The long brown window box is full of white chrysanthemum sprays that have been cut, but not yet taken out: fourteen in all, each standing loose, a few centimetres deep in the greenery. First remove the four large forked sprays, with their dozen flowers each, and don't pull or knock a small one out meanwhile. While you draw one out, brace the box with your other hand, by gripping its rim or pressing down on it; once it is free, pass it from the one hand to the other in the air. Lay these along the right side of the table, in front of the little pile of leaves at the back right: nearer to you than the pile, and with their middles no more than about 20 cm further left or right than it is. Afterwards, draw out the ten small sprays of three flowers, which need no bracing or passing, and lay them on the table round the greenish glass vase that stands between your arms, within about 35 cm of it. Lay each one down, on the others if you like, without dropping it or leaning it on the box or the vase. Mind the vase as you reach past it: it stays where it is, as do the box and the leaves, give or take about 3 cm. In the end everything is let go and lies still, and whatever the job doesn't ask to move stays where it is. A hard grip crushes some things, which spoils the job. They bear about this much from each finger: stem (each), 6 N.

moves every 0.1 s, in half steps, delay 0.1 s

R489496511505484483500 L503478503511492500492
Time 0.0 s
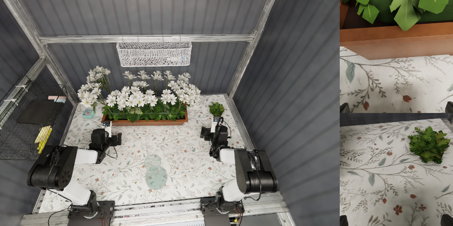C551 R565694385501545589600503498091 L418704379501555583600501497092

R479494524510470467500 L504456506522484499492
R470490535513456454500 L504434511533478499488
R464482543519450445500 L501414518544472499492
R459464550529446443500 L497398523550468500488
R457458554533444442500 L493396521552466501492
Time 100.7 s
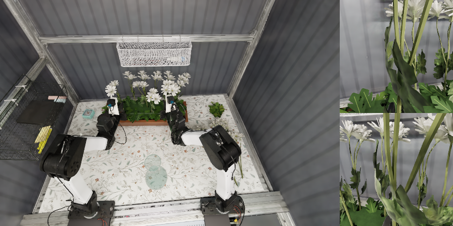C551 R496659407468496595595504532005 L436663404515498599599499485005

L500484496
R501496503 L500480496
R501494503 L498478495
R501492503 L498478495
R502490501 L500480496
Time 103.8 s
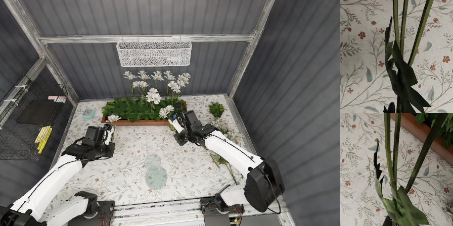C551 R513678360462582542573498568005 L428686345508587548599499484005

R513600434456472455500 L497610446438510513500
R508608447458470456500 L501626468441512512500
R501630468462466457500 L501618477449512508500
R496642483464464456500 L501600483461510505500
R498630490471470461500 L504560486478510501500
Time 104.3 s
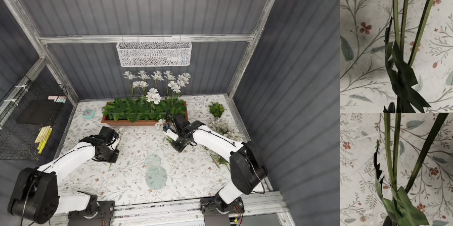C551 R512698353480597514560501580005 L428708339501599512598501481005

R500610489477478466500 L503536488487506501500
R506570485486484477500 L501520483489506500519
R506544485491490485500 L499518478489504500519
R506528485494492489519 L503502484508510497512
R507526483494494489519 L508484491527516494500
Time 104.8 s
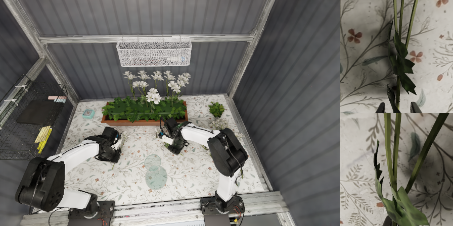C551 R512709353488599506554501584008 L429710341502599513598501479023

R504502480504494506512 L533466514546516489500
R499480478515496526500 L555452545558514488500
R506458492525502539500 L579456569560510487507
R507442514530508548500 L585460580561502485507
R510442543533516551505 L588458588564496482507
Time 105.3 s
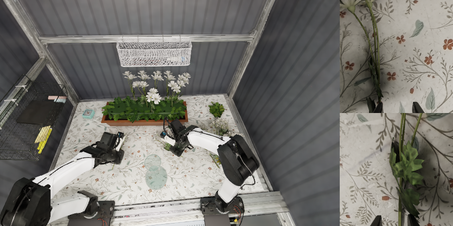C551 R512703353475595517555499583024 L438702346512589544595501470028

R510450548533516549505 L587450596567494481500
R509452545534516547505 L587448601570492480505
R505448548538518549500 L588444603570492478500
R504442552540520548505 L588438603574492475506
R505438554545520548500 L588430603576492474500
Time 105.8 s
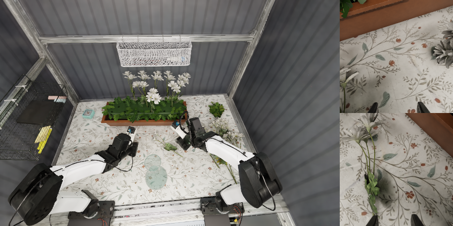C551 R517690363453575546567497574032 L457695362522563574595503469037

R506434557548520546505 L577416600579494473500
R507430560550522545500 L567404598582496472500
R508426562554522543500 L542376594585498469500
R509422565556524542500 L525360589588500468500
R503430580555530539500 L510384559567500476500
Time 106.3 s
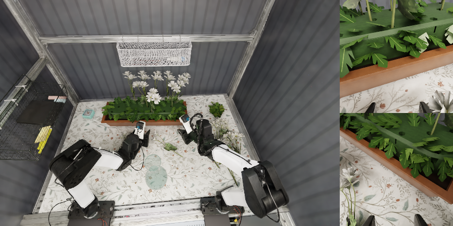C551 R519677374445543571578495563037 L470687378528525593596501471040

R498446595553538538500 L501418533543500486500
R481476611542546533500 L502454512524502495500
R465488618536550533500 L505480504513502499500
R472474586530538526500 L505494504507502503500
R496464550524528519500 L504502506
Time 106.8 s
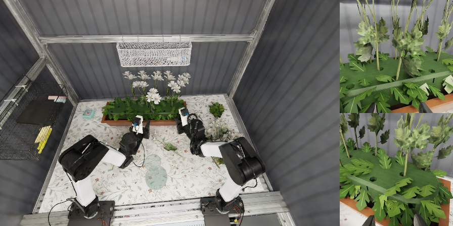C551 R514674393456516589589497545037 L470674384527499596596497473040

R515470515516518513500 L505510504
R510488507508512508500 L503512503
R506502502503508503500 L501510503
R504508502501506503500 L499504502
R502512501
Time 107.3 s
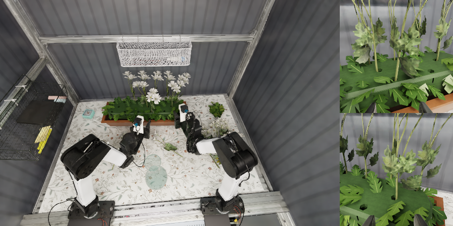C551 R515668397464504593593499536037 L471675384528499596596500472040

R498518499
R496520498
R495516496
R495510496
R497508497
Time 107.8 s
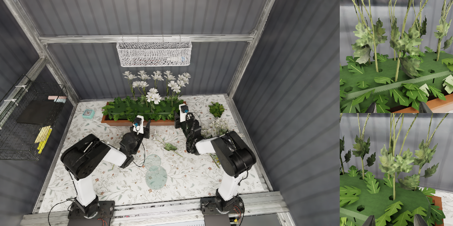C551 R515669398466504594594500534037 L471675384528499596596500472040

R499508497
R501508498
R501506498
R501504498
R501504498
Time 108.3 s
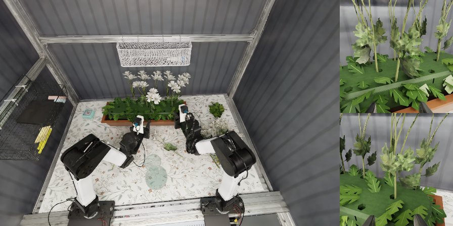C551 R515670397465504594594500535037 L471675384528499596596500472040

hold
hold
hold
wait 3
R487506525498498499500 L508506527499500502500
R476514551496496498500 L518512554498502506500
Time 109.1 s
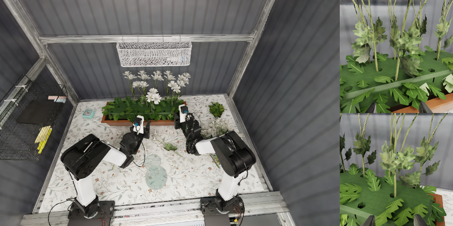C551 R515671397465505594594500535037 L471675384528499596596500472040

R467516571 L525518574497502507500
R467508573 L525528569495502511500
R476502555 L520530550495502511500
R482496547 L518526538496502509500
R488494543 L514520532497502507500
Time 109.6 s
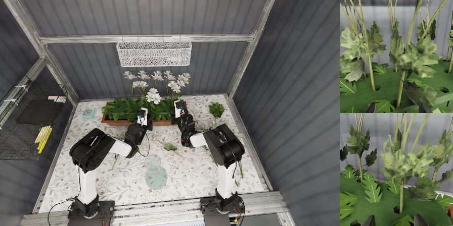C551 R508674408464506593593499536037 L475675398527499596596501473040

R489494541 L513514532499502506500
R493496536 L510514528499500506500
R496498531 L508516523
R496496529500500500500 L509516519
R499496523 L505516513
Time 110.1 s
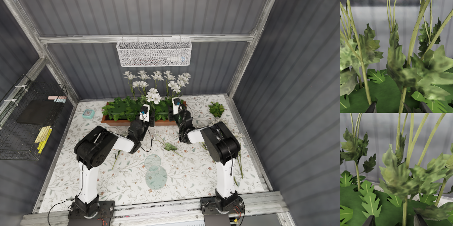C551 R506674413463506593593500537037 L476675403527498596596502473040

R499494523 L505516513
R500492526 L505516513498502504500
R499490528502500501500 L506516516
R499490522 L506516511
R502496516 L504516506
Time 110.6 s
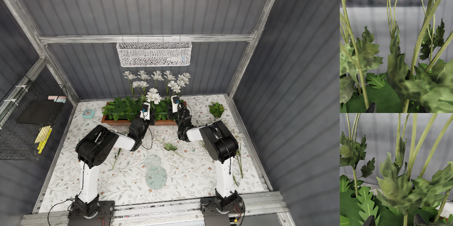C551 R505673416463505593593500537037 L477674406527497596596502473040

R503496512 L506516502
R502494512 L504516500
R503494512 L504516502
R503494512 L504514502
R502494510 L502508501
R502498505
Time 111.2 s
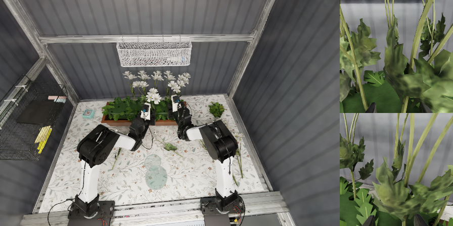C551 R505673417464505593593500537037 L477676407528499596596503473040

hold
hold
hold
hold
hold
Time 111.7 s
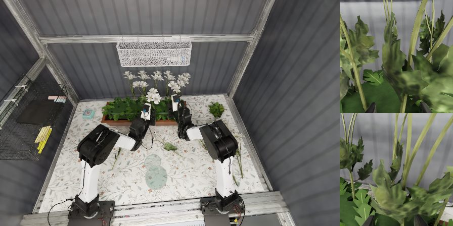C551 R505673418463505593593500537037 L477677407528499596596504472040

hold
R500498500502500501469 L500498500503498499467
R500498500500500500469 L500498500503498499467
R500498500500500500485 L500498500503498499483
R496498498
R493498497
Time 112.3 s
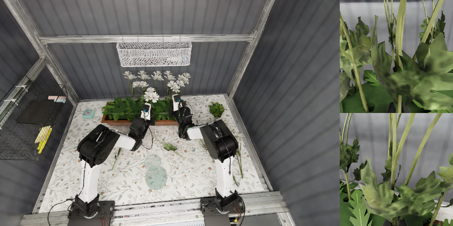C551 R507673418464505593593500536005 L477676407528499596596504473005

R494498498
R494498498
R494498498
R494498498
R495494502 L501494503
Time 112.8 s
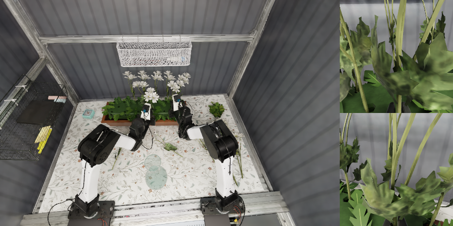C551 R507673418464505593593500536004 L477676407527498596596504473005

R496488505 L499490506
R497470503498498499500 L498470504495500502500
R499450497494498498500 L500456500491500505500
R501416494500498500500 L500424496494500504500
R502382490507498505500 L501388492503502499500
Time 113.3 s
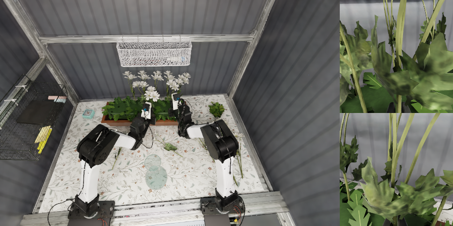C551 R506672419464509593593499536004 L478675408527500596596504473005

R504396491510500507500 L501402494506500496500
R505432493507502503500 L499436493
R505472493 L496478494
R504488495 L496496494494500504500
R504484495 L496492494
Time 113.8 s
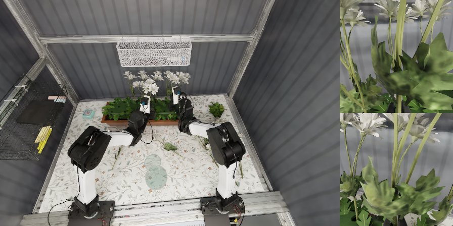C551 R506661419463507593593500537004 L478663408527497596596504473005

R504478495 L496488494
R504476495506502502500 L496482494
R504476495506500502500 L496480494
R503482497 L498488495
R503490499
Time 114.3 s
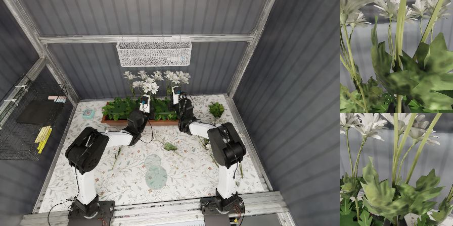C551 R506659418463506593593500537004 L477661407527498596596504473005

L500510500
L500512500
L500510500
L501510498
R504502502 L500508500
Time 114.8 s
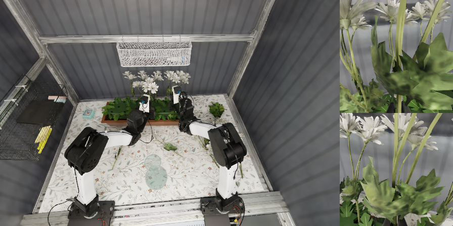C551 R506658418463505593593500537004 L477661407527498596596504473005

R504504502 L500506500
R504506502
R502506501
R501508498
R500508500
R500508500
R500506500
R500506500
R515510461486496492500 L494502458485506500500
R529514421472490484500 L485500413470510500500
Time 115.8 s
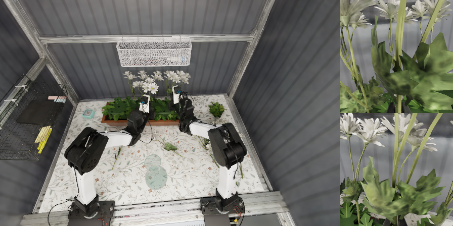C551 R506658417463506593593500537004 L477662406527500596596504473005

R541512389463484475500 L475498376457510499500
R546500383462480473500 L477478366457510494500
R544522382459478469500 L472502373451502497500
R538558377450476465500 L459548382445492502500
R527592370441476464500 L449586391438482508500
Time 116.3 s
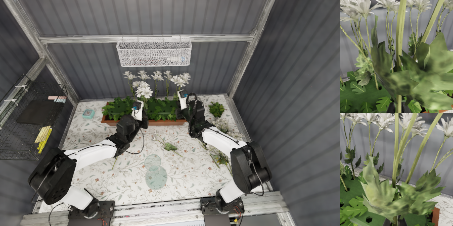C551 R514653397457523587589496545004 L471657384532518593595498468005

R523600364439474465500 L439600398437474510500
R521604359439476465500 L431594403441468510500
R517602353441474466500 L424586402445464507500
R517600348441476466500 L421582401447462506500
R512600344443474465500 L420578398447462506500
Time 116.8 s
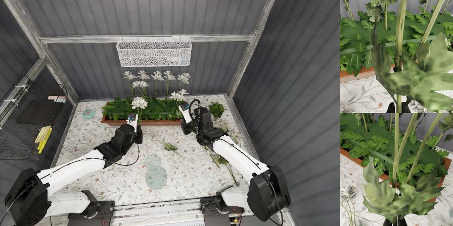C551 R519665374454555570582495557004 L463670365520549585598494481005

R515596343443474465500 L420576398448460504500
R519594343444476463500 L419576395448460504500
R523592345447478460500 L417574395449460502500
R527590346448478458500 L416574392449460502500
R531602367452482455500 L418570393452460501500
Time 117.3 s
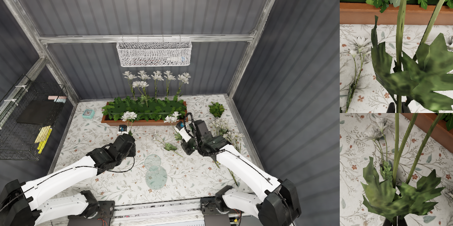C551 R519680345458581541569499572004 L450683346503574567600491504005

R531612392452484454500 L423568391450460500500
R527634431455486452500 L425568390449462498500
R520650463458488451500 L428566389450462496500
R517632481467492460500 L436566396448464495500
R510602491478492469500 L440566407448466495500
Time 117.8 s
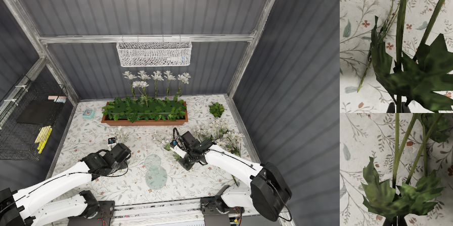C551 R522702332478596515563502578004 L440693330496589546597493523005

R506556496490494483500 L456568431445470496500
R503530497496496489500 L472570449443474495500
R505514493497496492519 L487572464450482494500
R509510489495496491519 L496572474456490490500
R505486513505502509511 L502550481473498491500
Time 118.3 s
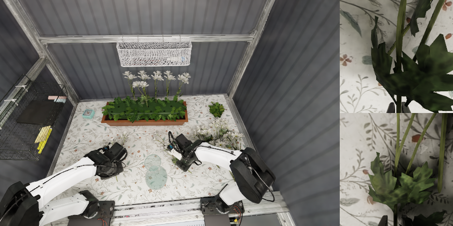C551 R521711334484598511562501579017 L433707322492599515591501542005

R501462539518506525500 L504526491488500493500
R498438565528510540500 L503510493495502496519
R495422578533512549500 L498506490494500499519
R501416583538514549505 L502472516511508509512
R511416585539514547505 L506438546530518517500
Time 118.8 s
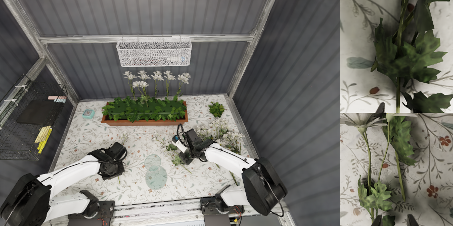C551 R522701345467589530568500573024 L434711322498599510591498542023

R519412589542518544506 L525416578547524522500
R519408593545518543500 L538406599558526523500
R518406595548518540506 L544414606560524523506
R519402597550520541500 L545420608560522523506
R520398600555524539506 L549422615562522522506
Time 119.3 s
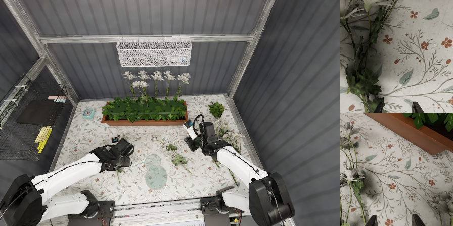C551 R528685364454565560579499561034 L443698336495592539597495524028

R524392602558524538500 L555416620566524518500
R515400613558526533500 L559412621568524514505
R509412626556528533500 L565406623570524510500
R486446633545526526500 L571400624572524505500
R472458640539526521500 L576394626574526501500
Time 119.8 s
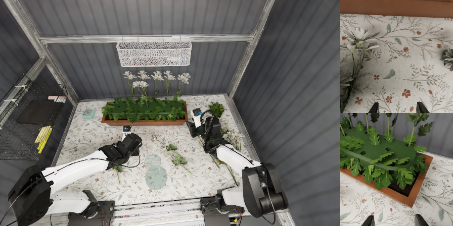C551 R531673386457533584589499546038 L456687357500569572600497504035

R456462642536522518500 L579390625575526497505
R445468638532520516500 L579390625576526496505
R464470593523516512500 L568400631576514496505
R484474552516512509500 L558406638577504494500
R502472520510510507500 L537428638571482496500
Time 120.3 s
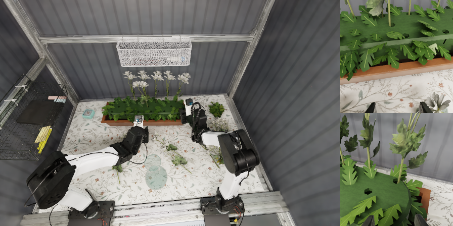C551 R523673407463519591593499538038 L470678379512538592599500487041

R503478514508506506500 L510444633567462496500
R499486513505504504500 L494446591551464493500
R498490510 L483446549534474493500
R498494510 L481442518524484491500
R497500507 L486450513517490492500
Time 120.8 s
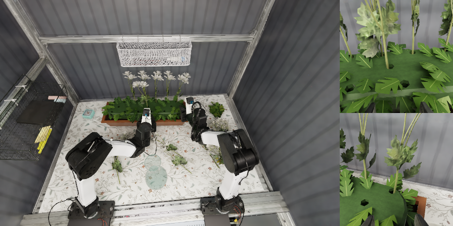C551 R524670408465515592593499536038 L473677394500516599600504499041

R497506503 L491462511511492494500
R496508500 L493468510509494495500
R498504499 L494474508506496496500
L496486505
L497494501
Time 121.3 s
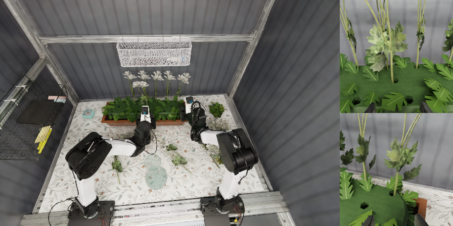C551 R523670409465515593594500535038 L472672395497510599600501503041

L500496500
L503496499
L503496499
L503496499
hold
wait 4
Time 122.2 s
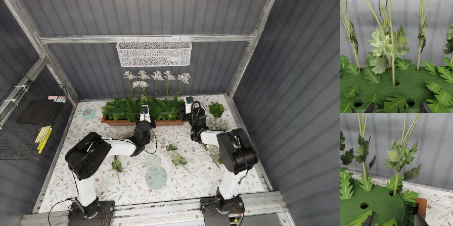C551 R523670409465515593594500535038 L471671395496509600600500504041

hold
hold
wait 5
R492510525497502503500 L503506529500504500500
R481520550495504507500 L504514556497506501500
R473528569493504506500 L502520577
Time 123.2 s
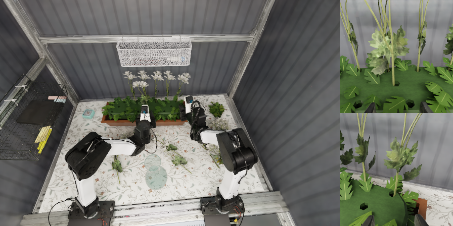C551 R523670411465515593594500535038 L472669397497508600600500503041

R473536562491504505500 L498544580491504505500
R477532543491504505500 L501562559488504508500
R481520535494504504500 L502560546488504508500
R482514532 L501548539491502507500
R485510530498502504500 L499540539493500506500
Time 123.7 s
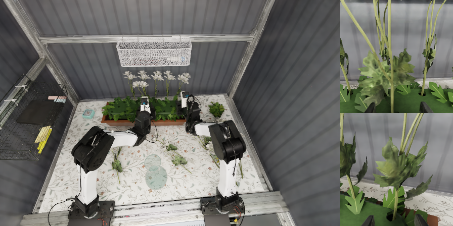C551 R518674423466516593594503534038 L471669409497508600600498503041

R487512525 L496540535494500504500
R488516519 L496544531493500506500
R488514517 L497548527493500506500
R491512511 L498546521493500506500
R491510511 L498544521493500506500
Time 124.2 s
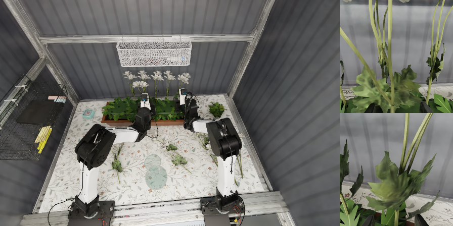C551 R516674428467515593594504533038 L471668415496507600600497504041

R491510511499502502500 L498542521493500506500
R490510513 L497540523493500506500
R492512508 L497544518493500506500
R492510503 L497546512491500505500
R494508499 L498548510491500505500
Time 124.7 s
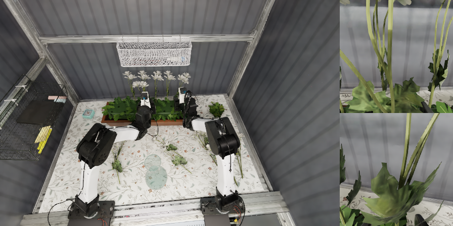C551 R516674430467515593594505533038 L470668417496506600600497504041

R494508499 L499546508491500505500
R494510499 L499544508493500506500
R494510499 L499546508493500506500
R496508500 L498540506494500504500
R498506499 L498522504
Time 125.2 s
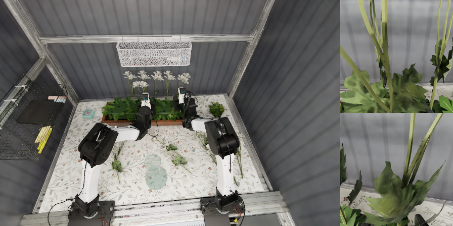C551 R515674430467515593594505533038 L470672418496509600600499504041

hold
L500496500
L500496500
L500496500
L500496500
L500496500
L500496500
L500496500
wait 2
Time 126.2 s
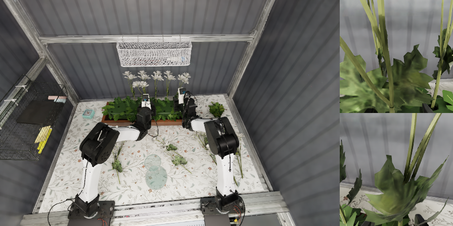C551 R515675430467515593595505532038 L470674418496510599600500504041

hold
hold
R500500500500498500468 L500498500500500500466
R500500500500498500468 L498500499500500500466
R500500500500498500484 L500500500500500500482
hold
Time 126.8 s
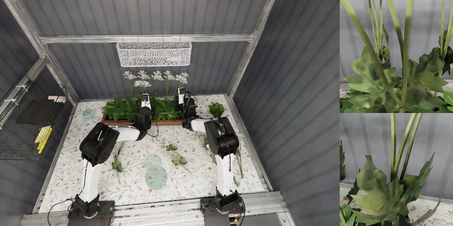C551 R515675430468515593595505532005 L470674419495509599600500505006

L505500498
L505500498
L505500498
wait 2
R496484500506498502500 L501494498
R494466504512498503500 L503490499
R496448498523498508500 L501470498499502502500
R501430492535500511500 L499450497498500504500
R507446490530502511500 L499422497499500502500
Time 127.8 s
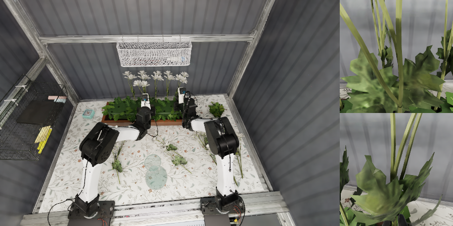C551 R515673430466512593594505533005 L469674419495510599600500505005

R510466487521502507500 L501402498504500500500
R510482487512502503500 L499392497508500497500
R509488489508502501500 L497418497507500499500
R508478491507502503500 L496446494
R508464491507502503500 L496472494
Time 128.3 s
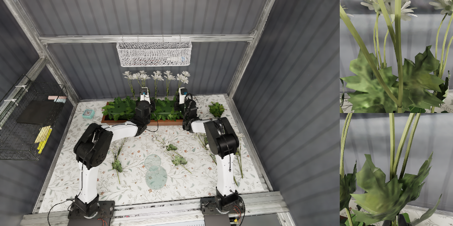C551 R515670429466503594594505534005 L470661419496508600600499504005

R508454491508502501500 L496480494
R507448490508502501500 L495478496
R509444489510502502500 L495476496
R509444489507502503500 L495476496
R508448491507502503500 L497476497
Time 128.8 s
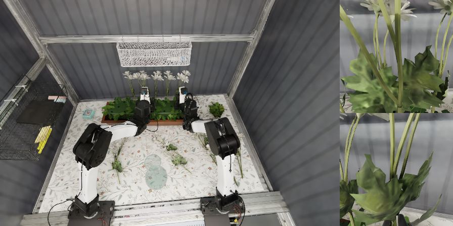C551 R515667428466502594594505534005 L470661419496509599600501504005

R510450491506502502500 L497482497
R510452491506502501500 L498494499
R510456491506502502500
R509458493506504502500
R509464493506504502500
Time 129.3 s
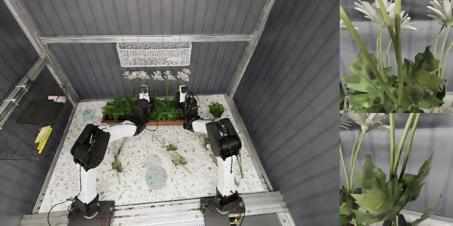C551 R515664428465501594594505535005 L469658419496508600600500504005

R509466493506504502500
R511464494506504502500
R511464494506504501500
R509468495506504501500
R508482497
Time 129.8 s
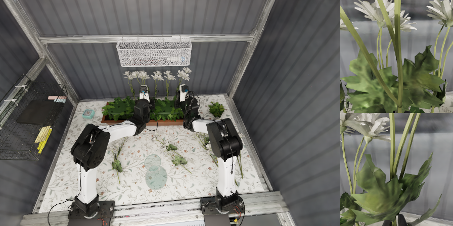C551 R515661427465499594594505535005 L469658419496508600600500504005

R506500501
R506510501
R504510500
R504508502
R502504501
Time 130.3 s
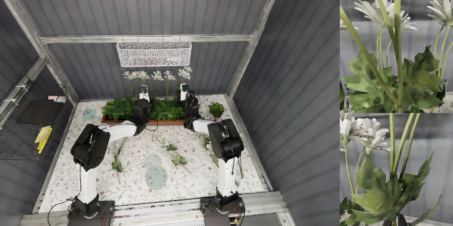C551 R516659427466498594594505534005 L469658419496508600600500504005

hold
hold
R515504461486494492500 L502504455489510500500
R529504421475490483500 L502504409476522501500
R542500387465486476500 L500506367466530503500
R539486378464482473500 L504496354463536499500
